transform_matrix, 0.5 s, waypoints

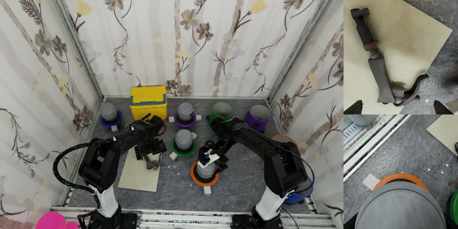R 215 -102 120, -37 46 -81, 77 64 1, 88. L 297 159 69, 2 -3 -100, 34 -94 3, 99. Camera -133 39 920, 63 2 -77, 2 -100 -1
right matrix: -0.520 0.770 -0.369 0.215 0.617 0.638 0.461 -0.102 0.590 0.012 -0.807 0.120; gripper: 0.088
left matrix: 0.941 0.338 0.023 0.297 0.338 -0.941 -0.025 0.159 0.013 0.032 -0.999 0.069; gripper: 0.099

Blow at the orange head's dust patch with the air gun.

right matrix: -0.522 0.766 -0.376 0.214 0.623 0.643 0.445 -0.104 0.582 -0.002 -0.813 0.116; gripper: 0.070
left matrix: 0.941 0.337 0.008 0.296 0.337 -0.941 -0.015 0.165 0.003 0.017 -1.000 0.020
